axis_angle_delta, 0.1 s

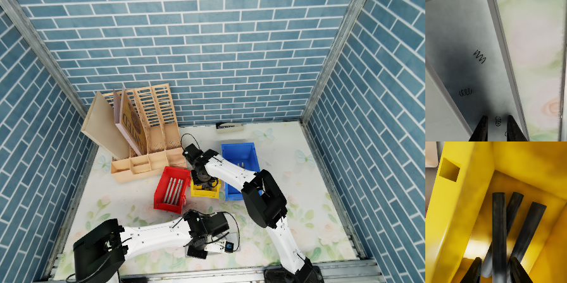R 388 -8 40, 24 5 -97, 20 -98 0, 28. L 119 10 28, 1 -3 -100, -97 23 -1, 18. Camera -61 -36 888, 62 -2 -79, -6 -100 -2

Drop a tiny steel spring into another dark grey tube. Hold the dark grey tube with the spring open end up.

right position: 0.1 -0.1 -0.6; rotation: 0.51 0.86 -0.05 0.3; gripper: 2.9
left position: -0.1 0.3 -0.2; rotation: 0.98 0.20 0.04 0.6; gripper: 0.1
